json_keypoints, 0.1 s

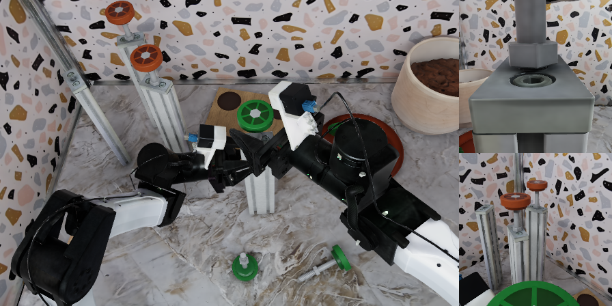R 350 3 378, 67 74 -5, 74 -67 0, 86. L 352 5 250, 8 -98 16, -100 -8 0, 30. Camera 0 -10 853, 51 10 -85, 6 -100 -8
{"right": {"points": [269.6, -86.1, 384.7, 310.4, 38.3, 378.4, 388.9, -32.2, 378.6]}, "left": {"points": [342.5, 123.2, 230.6, 327.4, 3.1, 249.8, 377.5, 7.3, 250.0]}}

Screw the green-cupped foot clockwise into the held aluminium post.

{"right": {"points": [269.6, -86.1, 384.7, 313.4, 35.6, 378.4, 385.9, -29.5, 378.5]}, "left": {"points": [342.8, 122.3, 230.3, 341.1, 3.2, 248.3, 361.1, 4.6, 248.2]}}
